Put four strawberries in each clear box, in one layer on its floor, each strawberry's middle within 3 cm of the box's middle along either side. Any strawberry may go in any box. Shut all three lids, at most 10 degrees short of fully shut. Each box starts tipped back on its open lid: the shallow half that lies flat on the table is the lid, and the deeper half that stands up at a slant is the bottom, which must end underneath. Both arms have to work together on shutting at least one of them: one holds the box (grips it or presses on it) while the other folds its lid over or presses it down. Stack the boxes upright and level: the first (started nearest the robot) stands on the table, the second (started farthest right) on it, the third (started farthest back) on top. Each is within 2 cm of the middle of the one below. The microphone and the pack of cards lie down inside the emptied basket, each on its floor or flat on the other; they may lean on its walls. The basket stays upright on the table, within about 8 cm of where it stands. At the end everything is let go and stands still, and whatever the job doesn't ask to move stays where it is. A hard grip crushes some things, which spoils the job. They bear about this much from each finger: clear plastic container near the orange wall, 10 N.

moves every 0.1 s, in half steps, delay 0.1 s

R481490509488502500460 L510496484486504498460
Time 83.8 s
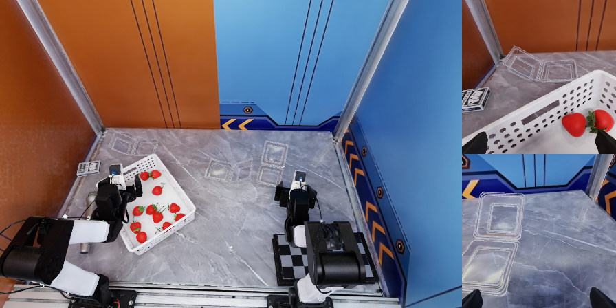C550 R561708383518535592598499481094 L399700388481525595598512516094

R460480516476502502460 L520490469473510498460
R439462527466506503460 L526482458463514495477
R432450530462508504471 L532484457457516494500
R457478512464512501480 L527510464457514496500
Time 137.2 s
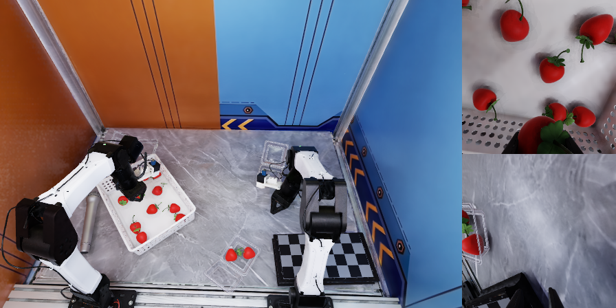C550 R539713358460587470550548573022 L420698364500600503573502432034

L551482464500510498500
L554482468504508497500
L562482467506508497500
L579482462505512495500
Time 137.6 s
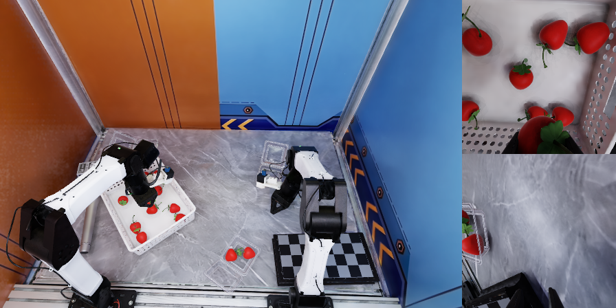C550 R539713358460587470550548573022 L430697359499600501565502424034

L560482471505508495500
L557482475507506495500
L563482477507506495500
L581482472509510495500
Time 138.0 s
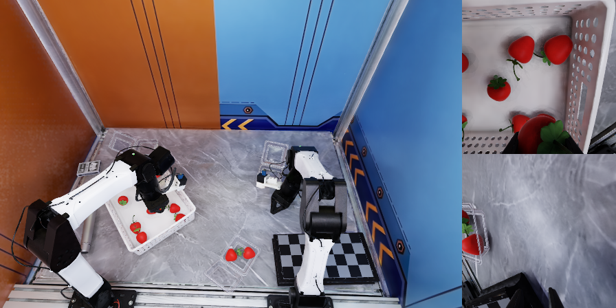C550 R539713358460587470550548573023 L440697354499600502559502419034

L564480480509508493500
L565482486507506493500
L569486486507506495500
L588488479507510495500
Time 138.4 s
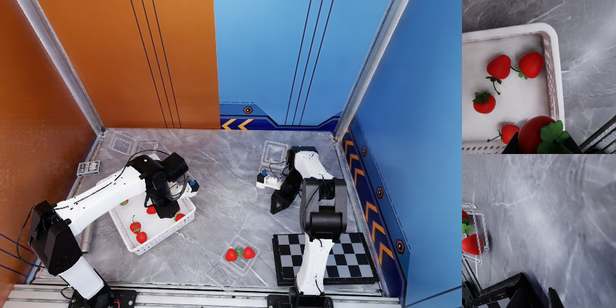C550 R539713358460587470550548573023 L451696349501600504552503415034

L568490482505508495500
L564490484505506495500
L566488484505506495500
L584486480507512495500
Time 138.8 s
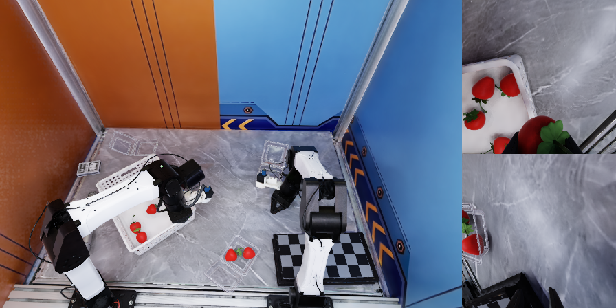C550 R539713358460587470550548573023 L462696345502600505545504411034

L566488480505510495500
L564490480505508495500
L566488480505508495500
L584488478505512495500
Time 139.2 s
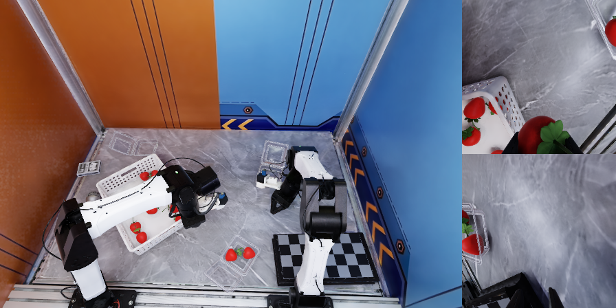C550 R539713358460587470550548573023 L473696342503600507538505408034

L564490479504508497500
L559490477504508497500
L561490475504510499500
L579488472506512497500
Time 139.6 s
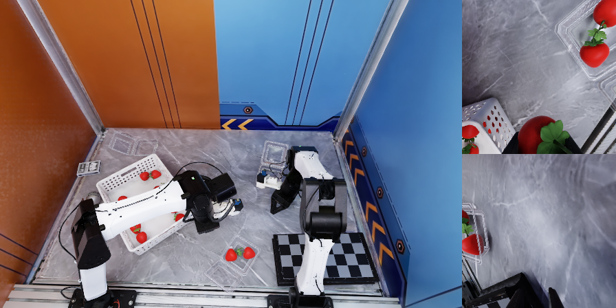C550 R539713358460587470550548573023 L484696338505600508530506405034

L561490475504510497500
L557496473502510500500
L559496473504512499500
L575498473504514499500
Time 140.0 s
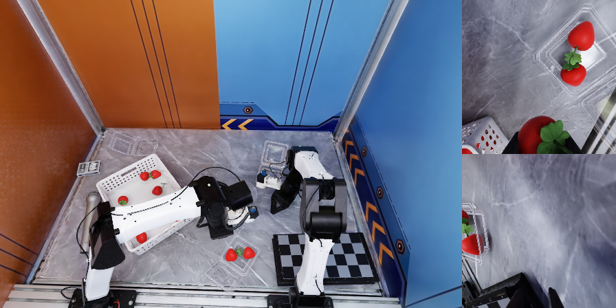C550 R539713358460587470550548573023 L495696334507599509523508403034

L565526472502512502500
L545554477501508504500
L526570486501504504500
L520576497
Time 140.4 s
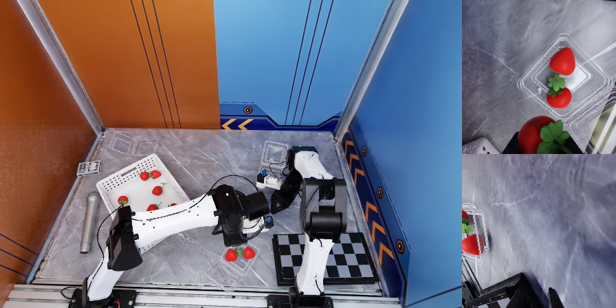C550 R539713358460587470550548573023 L505702330506599509515508402034

L518574501502500500500
L517564504
L519552503
L515536504
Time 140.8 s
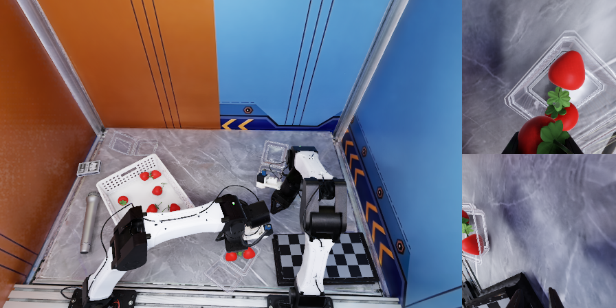C550 R539713358460587470550548573023 L505713330503600508515508401034

L515530504
L515526504
L512526502
L508526501
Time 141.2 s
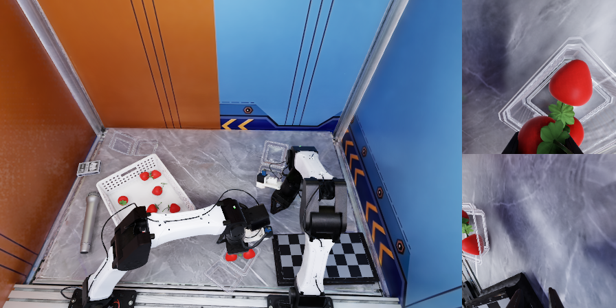C550 R539713358460587470550548573023 L506718330505599509515508402034

L506524499
L506522499
L508522501500500500500
L506520501
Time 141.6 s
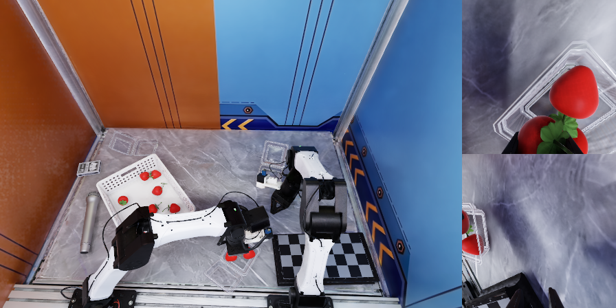C550 R539713358460587470550548573023 L506721331505599509515508402034

L506514499
L504506499
L504502497
L504502497
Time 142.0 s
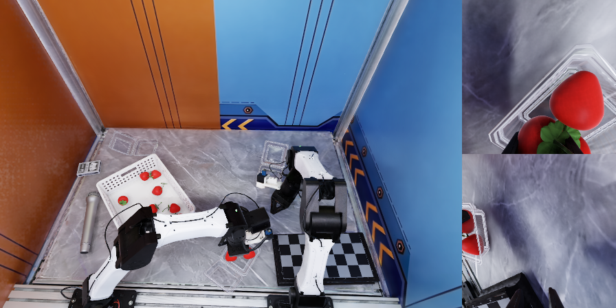C550 R539713358460587470550548573023 L507723331505599509515508402034

L502502498
hold
hold
hold
hold
